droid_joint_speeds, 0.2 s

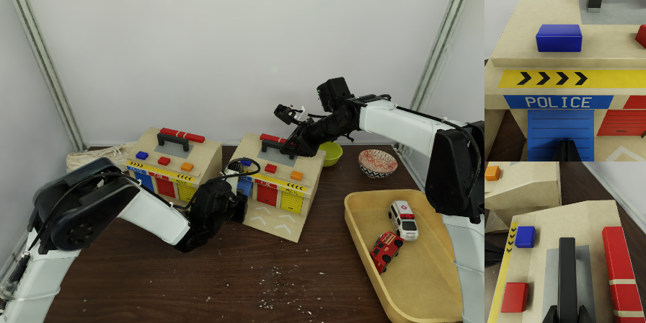R joints 21 127 114 -38 -33 -32, 498 -111 171, 30 69 -66, 91 -41 -2, 14. L joints -48 129 68 42 -21 -8, 432 13 70, 86 -40 -31, -42 -91 0, 0. Camera -177 16 669, 78 -1 -63, -1 -100 0

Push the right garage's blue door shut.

[0.00, 0.00, 0.00, 0.00, 0.00, 0.00, 1.00, 0.00, 0.00, -0.01, 0.01, 0.00, 0.00, 1.00]
